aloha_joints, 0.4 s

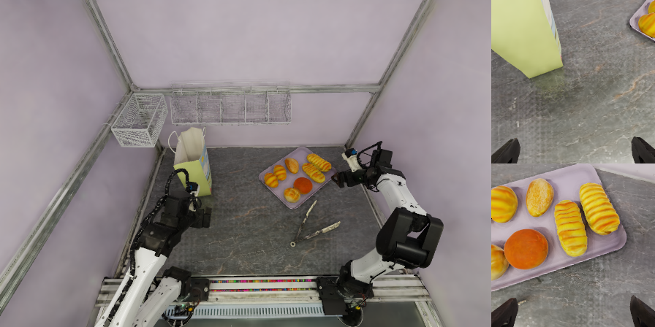R joints -20 92 72 -37 -26 -32, 408 -374 175, 61 24 -75, 33 -94 -3, 97. L joints -17 43 48 -49 -4 -4, 232 244 219, 69 -14 -71, -20 -98 -1, 96. Camera -114 68 900, 64 -1 -77, -2 -100 0
[-0.298, 0.752, 0.835, -0.857, -0.073, -0.069, 0.99, -0.350, 1.609, 1.262, -0.643, -0.451, -0.553, 1.00]

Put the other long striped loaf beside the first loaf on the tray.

[-0.298, 0.752, 0.835, -0.857, -0.073, -0.069, 1.00, -0.359, 1.581, 1.257, -0.617, -0.461, -0.543, 1.00]
